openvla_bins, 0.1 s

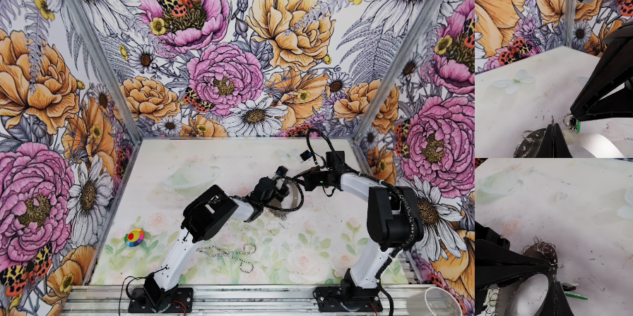R 244 87 966, -67 7 74, 68 -34 65, 1. L 204 93 980, 69 -40 61, 71 53 -46, 2. Camera 886, 0 -65 -76

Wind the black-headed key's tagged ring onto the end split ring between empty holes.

128 128 128 128 128 128 0 128 128 128 128 128 128 0
